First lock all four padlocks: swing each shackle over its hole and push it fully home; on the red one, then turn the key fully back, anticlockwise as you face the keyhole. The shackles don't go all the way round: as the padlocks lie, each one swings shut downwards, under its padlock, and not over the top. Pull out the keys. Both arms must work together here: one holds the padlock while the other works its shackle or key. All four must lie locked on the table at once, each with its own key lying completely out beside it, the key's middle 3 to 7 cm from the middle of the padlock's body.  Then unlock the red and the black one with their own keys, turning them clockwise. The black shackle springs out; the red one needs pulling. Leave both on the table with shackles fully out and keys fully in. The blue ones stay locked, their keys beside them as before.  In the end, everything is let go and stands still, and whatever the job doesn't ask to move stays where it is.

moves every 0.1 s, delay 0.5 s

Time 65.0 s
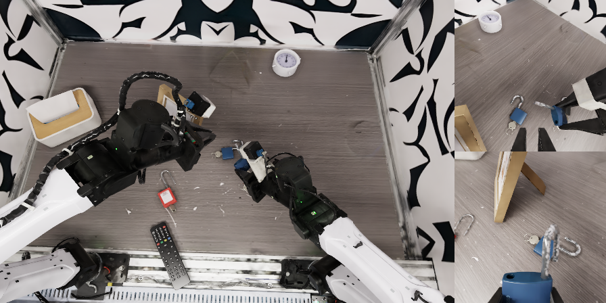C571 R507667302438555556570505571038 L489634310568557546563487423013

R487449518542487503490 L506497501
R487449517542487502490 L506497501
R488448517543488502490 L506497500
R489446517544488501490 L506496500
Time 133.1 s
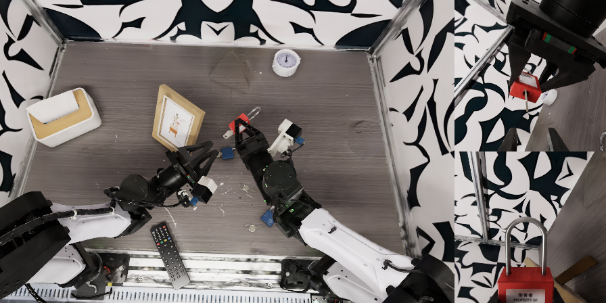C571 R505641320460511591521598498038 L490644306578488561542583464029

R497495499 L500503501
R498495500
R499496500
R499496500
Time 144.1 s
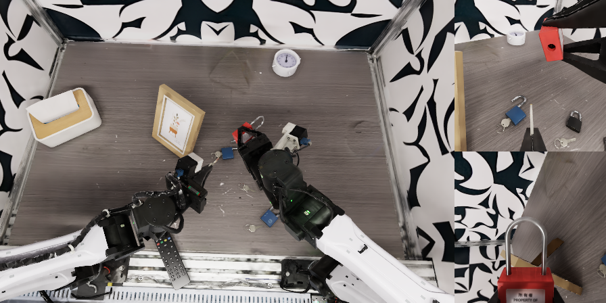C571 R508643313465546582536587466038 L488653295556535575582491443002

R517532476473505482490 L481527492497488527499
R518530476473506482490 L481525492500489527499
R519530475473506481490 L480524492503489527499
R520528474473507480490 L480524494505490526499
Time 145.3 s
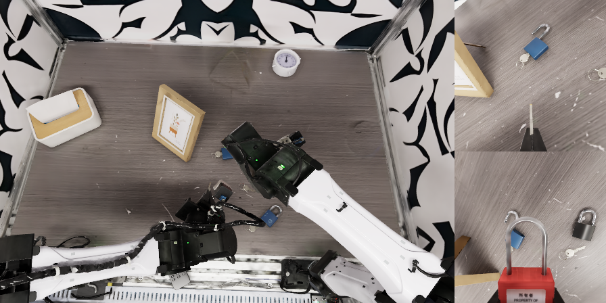C571 R514657300503594534556527421038 L485676285512560579581541457002

R517511483488504488490 L489516503503496506499
R516508485491504491490 L488514503503496505499
R514507487492503492490 L487513502503496505499
R514508488493503492490 L487513502503496506499
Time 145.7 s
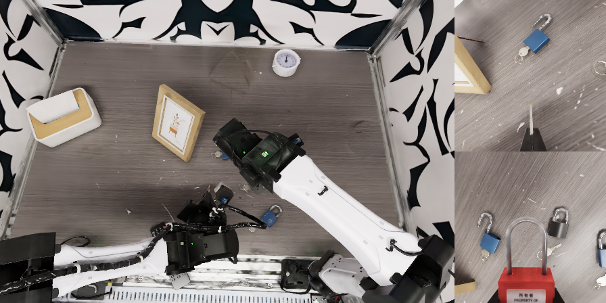C571 R516659297511596524556514418038 L485680285511560580581541458002

R514508488493503492490 L487513502503496506499
R512507489494503493490 L487513502503496506499
R510504491495502494490 L486510502502496506499
R507502494497501496490 L486508502502496506499
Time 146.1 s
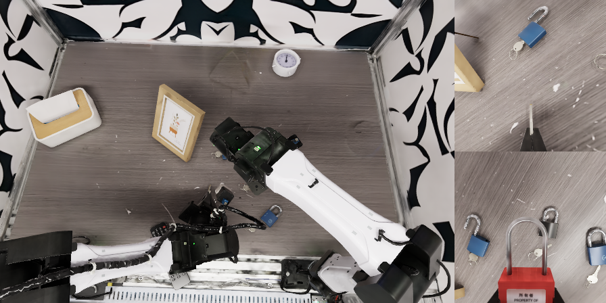C571 R517660295514597520555509417038 L485683285511559580581541458002

R505501496498500497490 L486507502502496506499
R502500499 L486507502502496506499
L486507502502496507499
L485507502502497507499
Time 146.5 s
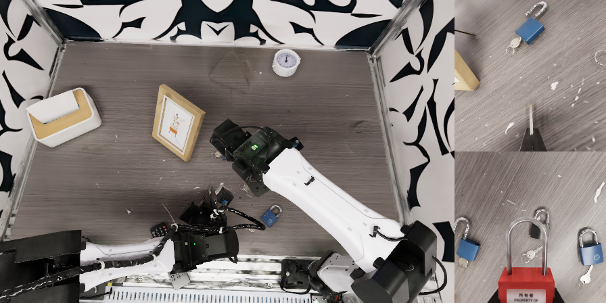C571 R519662293519597514553502415038 L485685285511559580581541458002

L486506502502497507499
R500499502 L489503501502498505499
L493501501501498504499
L496500501
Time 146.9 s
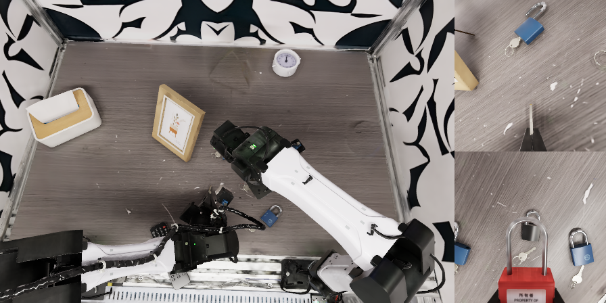C571 R520662292521597513553499415038 L485685285511559580582541459002

hold
hold
L503499501
L503499501
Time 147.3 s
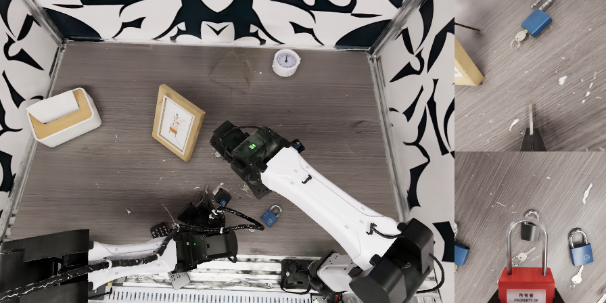C571 R520662292521597513553499415038 L482687286506558581580545462002

L503498501
L503498501
L503498501
L502499500
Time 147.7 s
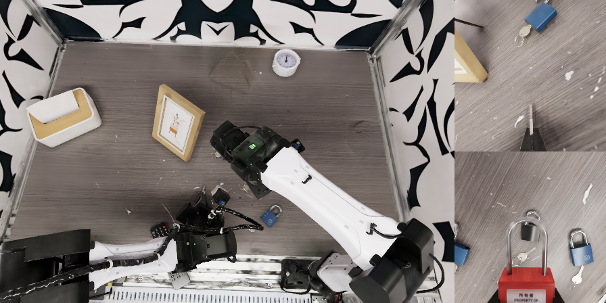C571 R520662292521597513553499415038 L481687285504558581579547462002

hold
hold
hold
L500500500500501499514
L500500500500501499513
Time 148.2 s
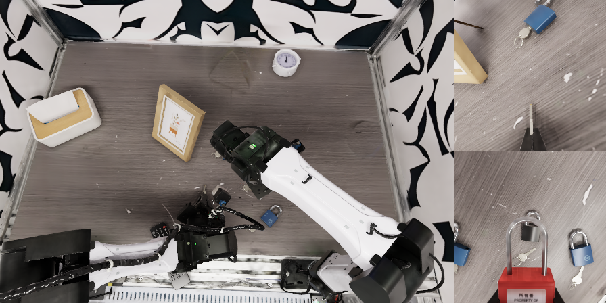C571 R520662292522597513553500415038 L482687286505558582580547462002

L500500500500501499510
hold
L498501499
L498501499
L502497502500500501515
L506492505500500500515
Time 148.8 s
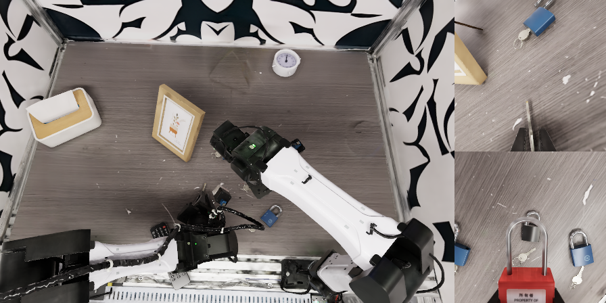C571 R520662292521597513553500415038 L482687286506557582580546462013

L509485506500500500507
L510479506
L505472505498501501500
L499466504496502502500
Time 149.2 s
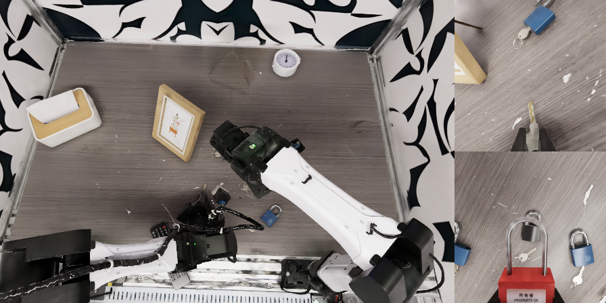C571 R520662292521597513553500415038 L482687286506557582580546462020

L488467502491504505500
L481472500487506508500
L472482498482509511500
L467489496479511513500
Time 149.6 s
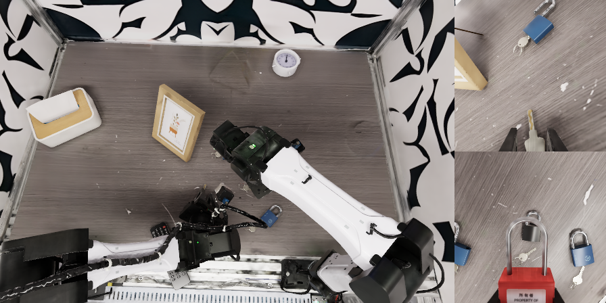C571 R520662292521597513553500415038 L484682287506557582580547462027

L465493495477513512500
L464496492476514512500
L464499490475514510500
L464501488475514509500
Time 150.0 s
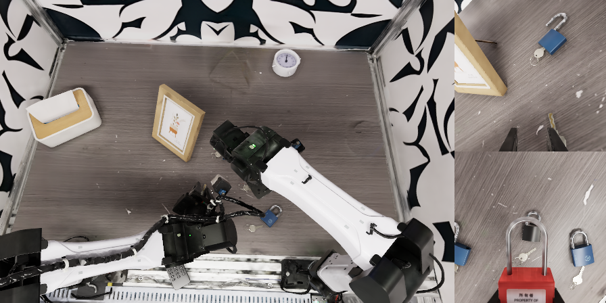C571 R520662292521597513553500415038 L479673289505563577577547457027

L465500488475513505500
L467498487476512502500
L469495487477511499500
L471493487479511496500
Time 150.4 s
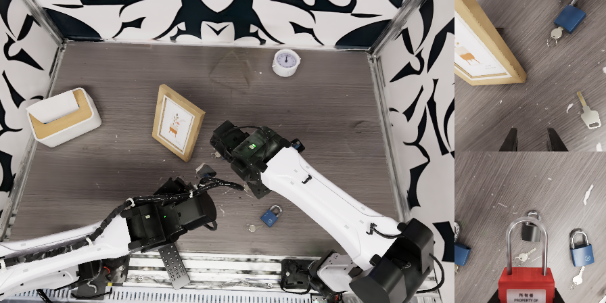C571 R520662292521597513553500415038 L466668292504578562568543441027

R487508500500497500490 L477492488482510494500
R474516500500494500490 L483490490485509492500
R464522500500491500490 L488490491487509491500
R459526500500491501490 L488489492489507489500
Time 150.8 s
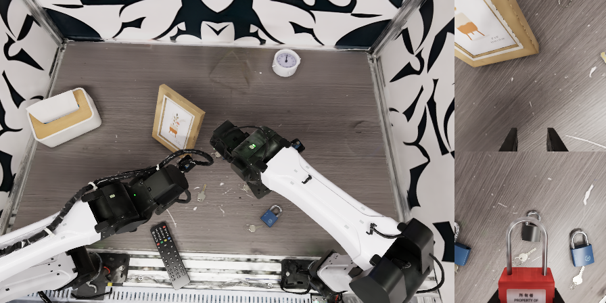C571 R520662292521597513553500415038 L452667292503589545564533431027

R459525502501492501490 L488488493491506488500
R460523502501492502490 L489486494493505487500
R460525502501493502490 L488486494494504486500
R462527502501494502490 L487486495495503484500
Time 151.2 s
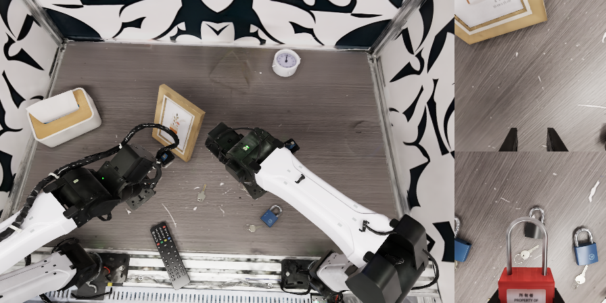C571 R514666292521597514558499419038 L443666292506594533563522426027

R468523501501495501490 L491486496497503485500
R475524501501496501490 L501489495498505488500
R482523501 L510491495498507491500
R487519501 L513493495499507493500
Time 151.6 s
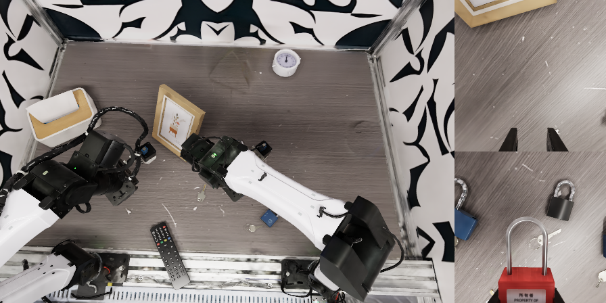C571 R502673292520597516565499424038 L435665292513596527566512426027

R492519500 L512493497499505494500
R496519499 L511493499500503494500
R499519498 L510493499500503494500
R501517496 L508493500500502495500
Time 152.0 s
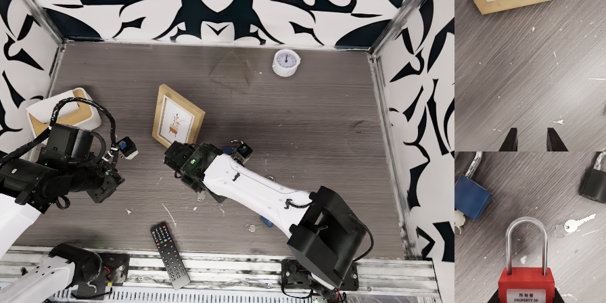C571 R494681293518597517569500428038 L430663292520595525568505427027

R502516496 L506494500500501497500
R502516496 L503496500
R503517495
R504518495
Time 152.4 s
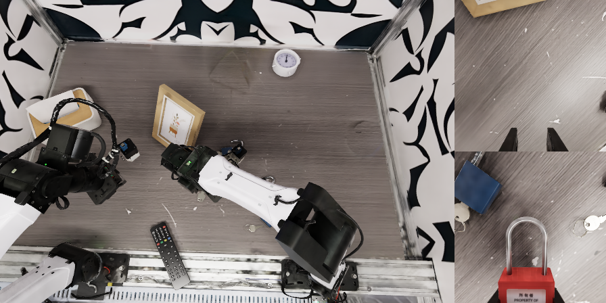C571 R492685294516597518570502428038 L431663291523595523566503425027

R503518495
R503515495
R503512495
R504509495
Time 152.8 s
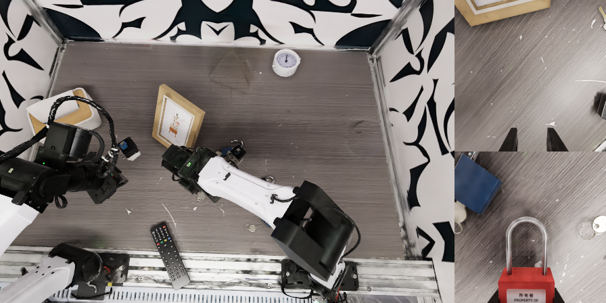C571 R491687294516597519570502428038 L432661291526594523565501424027

R504509495
R504509494
R504509494
R504507495
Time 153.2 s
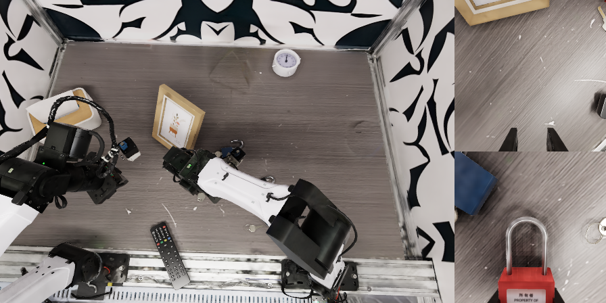C571 R491690295516597519570502428038 L432661291526594523565501424027

R503504497
hold
hold
hold
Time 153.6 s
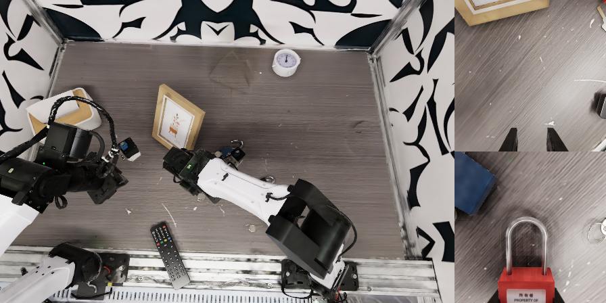C571 R491691294517597518570501429038 L432661291526594523565501424027

hold
R500500500500500500517
R500500500500499500517
R500500500500499500516
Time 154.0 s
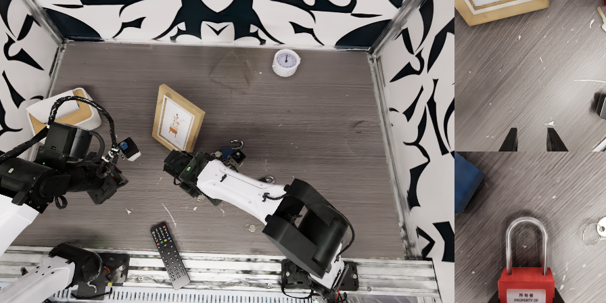C571 R492692293518597518570500428038 L432661291526594523565501424027

hold
hold
hold
R499488501
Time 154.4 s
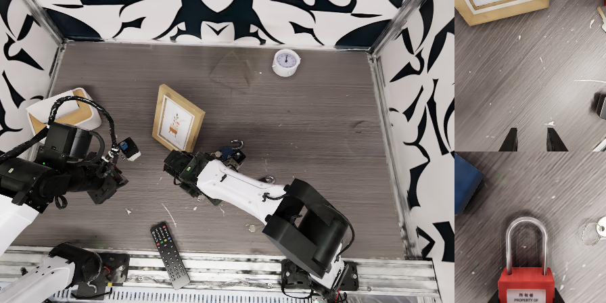C571 R492692293518597518570500428053 L432661291526594523565501424027

R498477501
R499465503499499501500
R499455504500497503500
R506453504500494505500
R513452504500491507500
R518456506500488509500
R521464506500485510500
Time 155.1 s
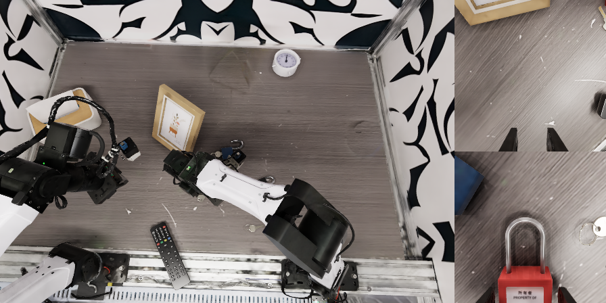C571 R492688294519597517570499428054 L432661291525594523565501424027

R520472504500483510500 L515503500500507500533
R515475505501482511500 L530506499500514501533
R506479505502485510500 L531506500500515501517
R504478506504485511460 L533505503501515500500
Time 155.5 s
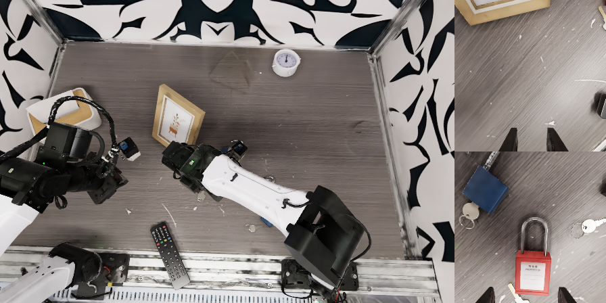C571 R494677296512597521574505433054 L432661291525594523565501424027

R504477507505484511460 L535504506503515500500
R504478506505487510475 L532503505503513500500
R505475509507486511500 L534505505503513500500
R505475509508485511500 L536505505503513500500
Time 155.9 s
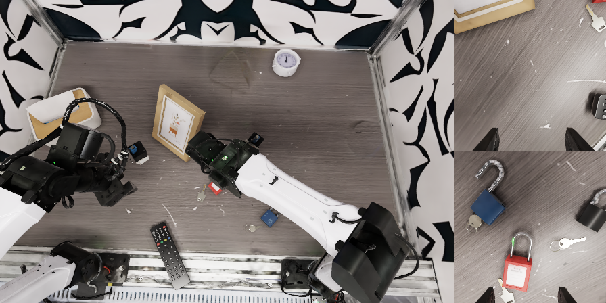C571 R503670296504597522582510444045 L440663289527595517554500416060

R504478508507487510500 L532504505503512500500
R504475509509486510500 L534505505503511500500
R503474510510485510500 L536505505503512501500
R503477509510487509500 L532504504503510500500
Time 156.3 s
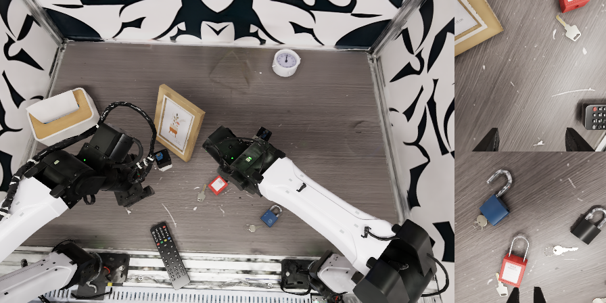C571 R507666297496596526587516454012 L451665289528595512541500409060

R503474510512486509500 L534505504503510500500
R503473511513485509500 L535506504503510500500
R502475510512487509500 L533505504502509500500
R503472512514486508500 L534507508502508501500
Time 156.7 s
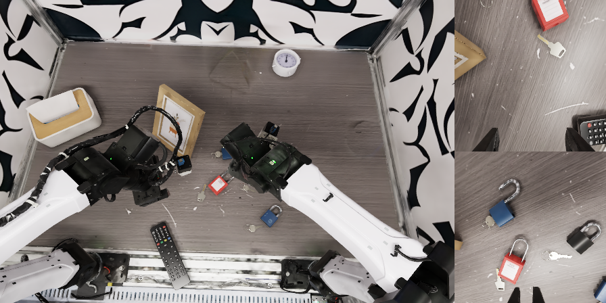C571 R511662298489595530591522463012 L461667288528595509529501404060

R504470512516484508500 L535508510502507501500
R502473511514487507500 L528506510502506501500
R503471512516486507500 L526508516502504501500
R503470513518485506500 L524509523502502501500
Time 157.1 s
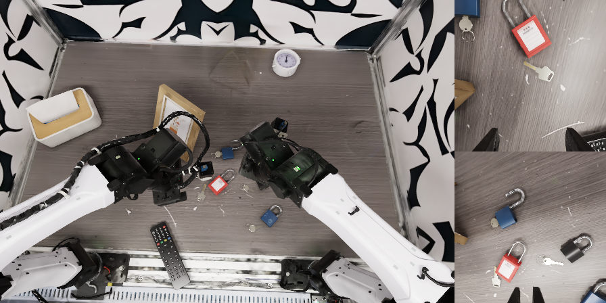C571 R516658300483592536593527474012 L473669288528596507518502402060

R502473512516487506500 L521508522503501501500
R502470512518487505500 L519511525502501502500
R501468513520487504500 L518511528502500502500
R502470512519488504500 L518509529502500502500
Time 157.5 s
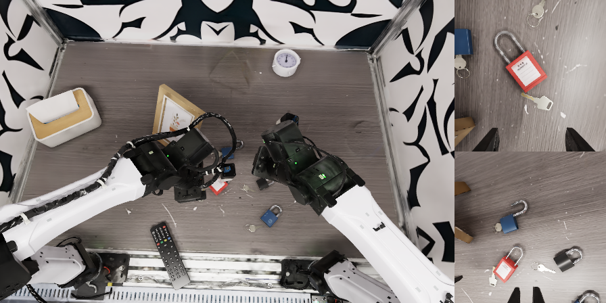C571 R520653301478588543594530486012 L483671291527596506513502401060

R503467513521488503500 L515512531501499503500
R504465514522487502500 L514513532501499504500
R503467514521488502500 L511512530500499504500
R502467514521488501500 L508513528500498504500
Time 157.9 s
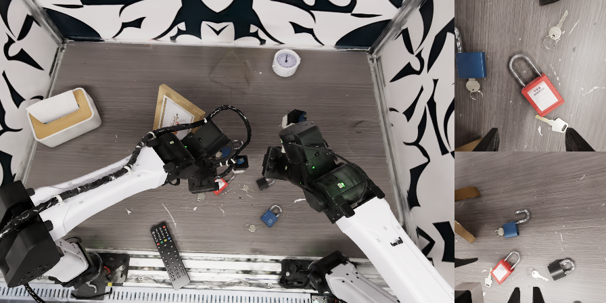C571 R526649303474582551595530499012 L492674300527596508513505401060

R500468513520488501500 L504513524499499505500
R500469512519489501500 L504511522499499504500
R499469511518490502500 L502511519499499504500
R497471510516492502500 L497510513499499504500
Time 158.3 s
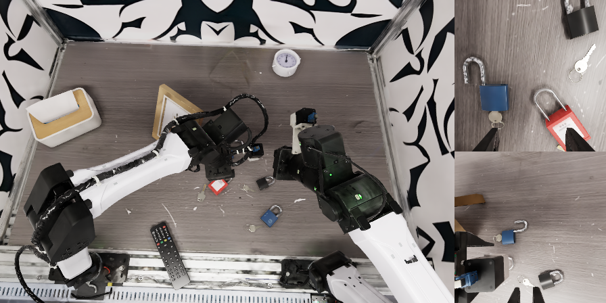C571 R530645304473577558596528509012 L500677308526596510514507401060

R497472510516492502500 L494508508499500504500
R497472510517492502500 L492506504499500504500
R499471510517493502500 L491505503499500503500
R498470510517493502500 L492505503
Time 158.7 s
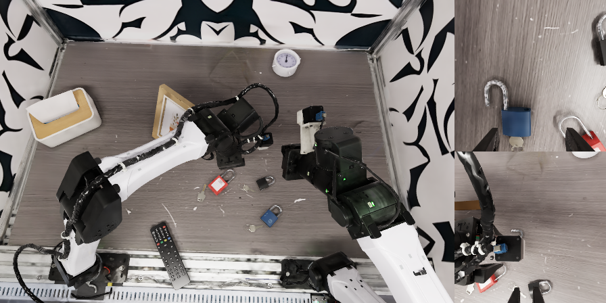C571 R533642306471572564596523518012 L505679315525596511516508402060

R498469510517493502500 L492506503
R498470510517493501500 L492506503
R497472509515493502500 L493505502
R495473508513494503500 L495504501
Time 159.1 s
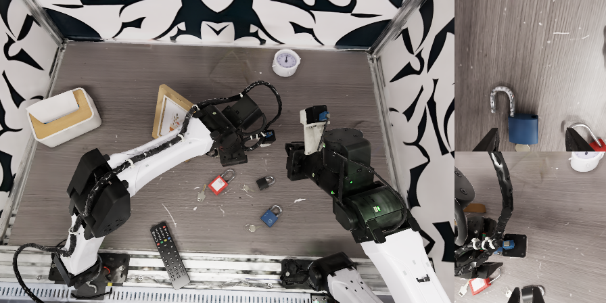C571 R534641306471568567596518523012 L506680316523597512516508402060

R494475508512495504500 L498503500
R493476507511495504500 L499502499
R493476507511496504500 L499502499
R493477506510496504500
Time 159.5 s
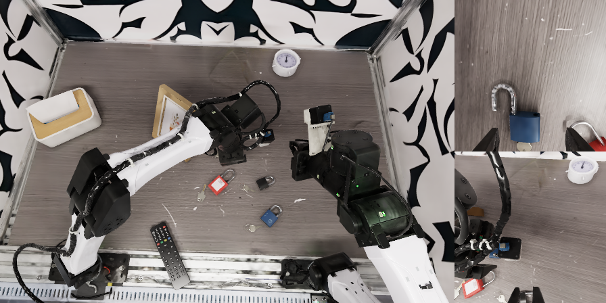C571 R536638307471565570595514526012 L504680317522597511516508402060

R493477506510496504500
R494479506509497504500
R496483505507498503500
R497489504505499502500
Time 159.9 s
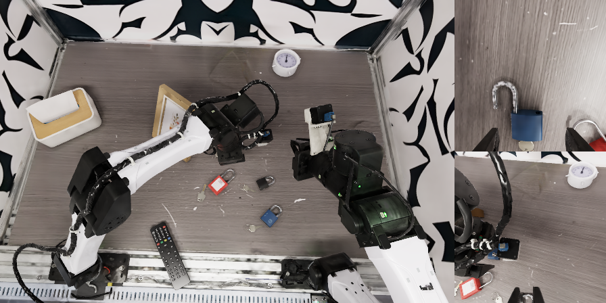C571 R536638308471564571595513528012 L504681317521597511516508401060

R498493503503499501500
R500496502
hold
hold
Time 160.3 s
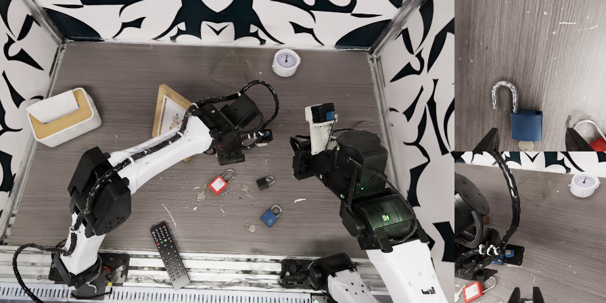C571 R535634309467559574594514531012 L504681317521597511515508401060

hold
hold
hold
hold
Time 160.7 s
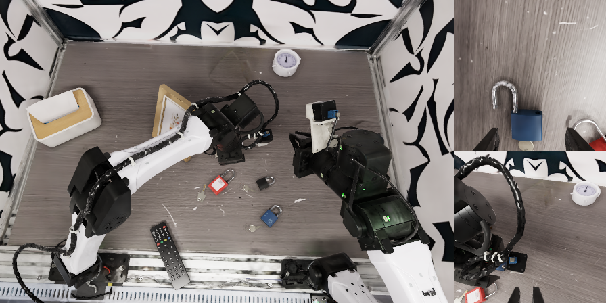C571 R535633309466556575594514532012 L504681317521597511515508401060

hold
L497503502
L493507504500501500500
L491512505
L494511506
L498507505502502497500
L503504504502502497500
L504502503502502496500
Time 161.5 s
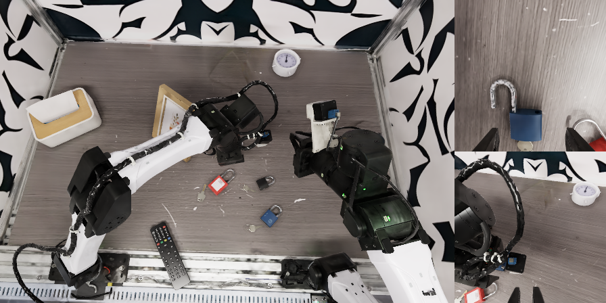C571 R535633309466556575594514533012 L502683317520598510516507401060

L505501503502501496500
L504501502502501497500
L504500503502501497500
L505500504502501497500
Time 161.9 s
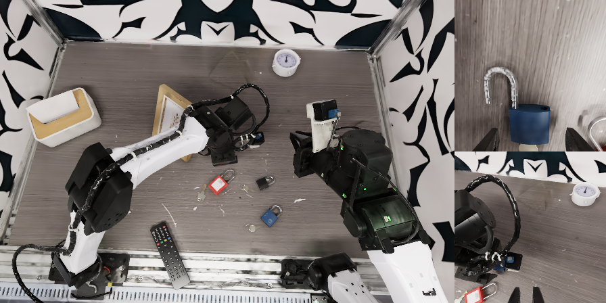C571 R535632310466556575594514533012 L498688318518598509516506401060

L504501503501501497500
L503500503501501497500
L503499502
L504498501
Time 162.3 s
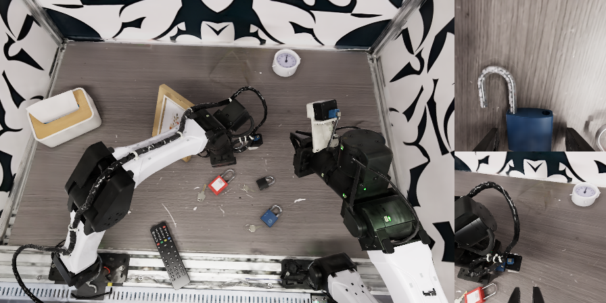C571 R535632310466556575594514533012 L498691318518598509515507401060

L504498501
L504498501
L504498501
L504498501
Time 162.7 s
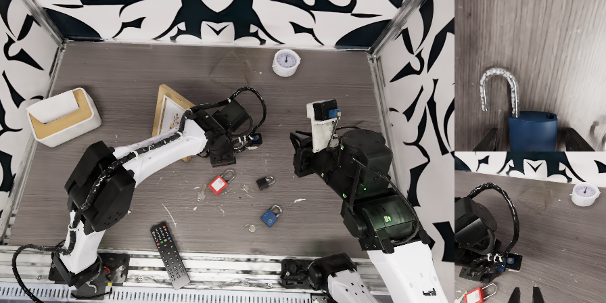C571 R535632310466556575594514533012 L498691319519598510516507401060

L503498500
L502498500
L501499499
hold
hold
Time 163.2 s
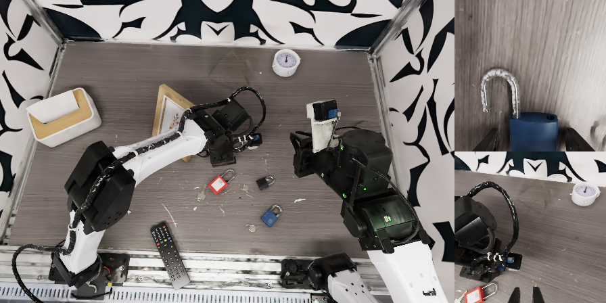C571 R535632309466556575594514532012 L498691319520597510515507401060

hold
hold
L500499499500500500460
L500499499500500500460
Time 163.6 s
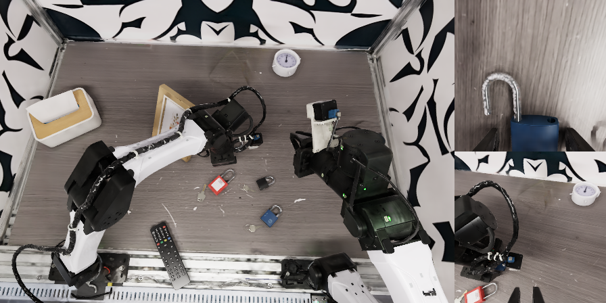C571 R535632309466556575594514532012 L499691319521597510515507401060

L500498501500500500460
L499498501500500501464
L499498501500500501464
L500498501500500501464
L502489494
L503480487
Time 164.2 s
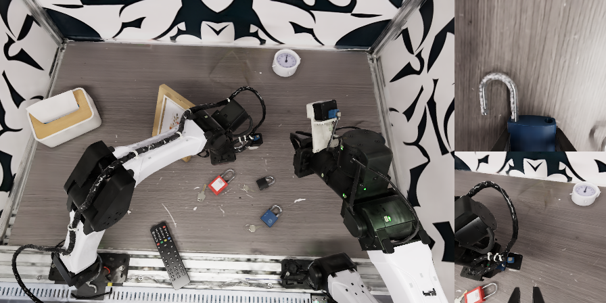C571 R535632309466556575594514532012 L499691319522597510515507401037

L505471483
L508462478
R498500500 L509456479504499496490
R497500500 L508454482505499494490
R494499499500498500500 L500456487507499490490
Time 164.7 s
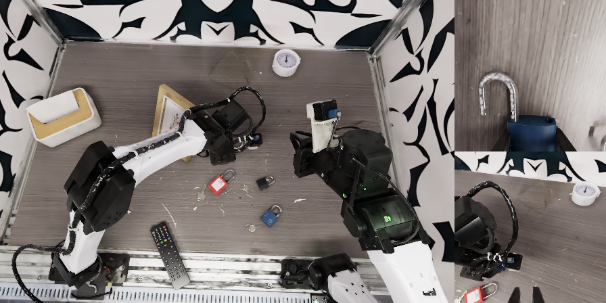C571 R535632309466556575594514532012 L498691317520598508514505401037

R491499500 L495462489508500488490
R487499499500496500500 L491465492510501485490
R485499499500495500500 L494463497512502480490
R485499499500495500500 L497460502515503477490
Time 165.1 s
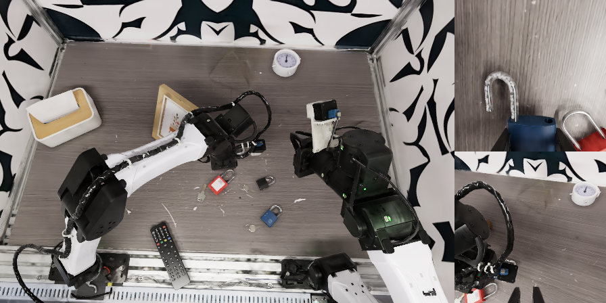C571 R535632309466556575594514532012 L500682311521597509512506401037

R484498499500495501500 L498457505517504475490
R483497499501495501500 L500456507519505475490
R483497499501495501500 L501456506520506475490
R482496500501495501500 L502455506521507476490
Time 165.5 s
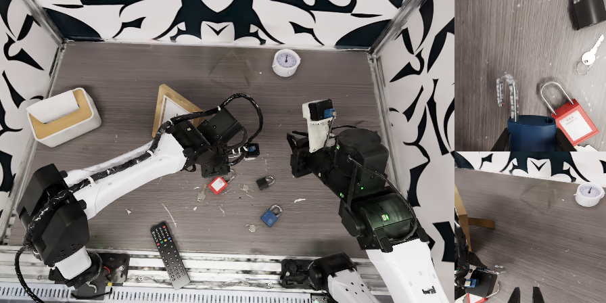C571 R532632309464557574593513535012 L494674305529595513512510401037

R483495501501495501500 L501454506521507476490
R480494501502495501500 L501454508523507476490
R478494500502494501500 L500454509524506477490
R471494500502492501500 L500457513525505477490
